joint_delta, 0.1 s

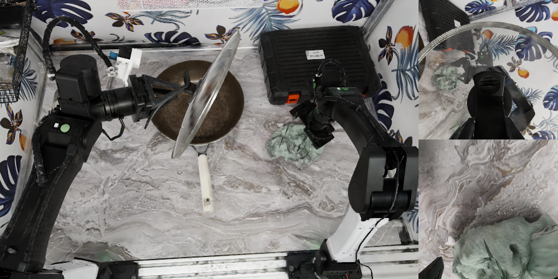R joints -2 112 83 -53 -3 59, 394 -309 57, 13 5 -99, -86 -49 -14, 91. L joints -14 85 84 -23 54 -57, 357 71 369, 33 -91 -25, -14 -30 94, 31. Camera 13 16 917, 39 -3 -92, -5 -100 1

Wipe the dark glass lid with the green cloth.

R498526478491522497502 L500500500500500500469
